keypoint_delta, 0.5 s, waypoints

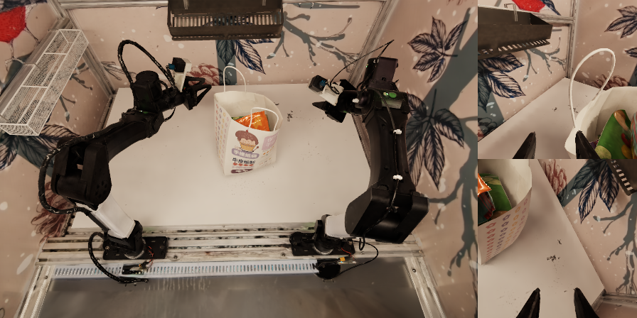R 231 547 540, -48 57 66, 41 -52 75, 33. L -121 559 627, 81 7 58, 58 -4 -81, 36. Camera 855, -1 85 52, 100 2 0

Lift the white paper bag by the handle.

R481464513501526449458528451 L514492510507501481509499492
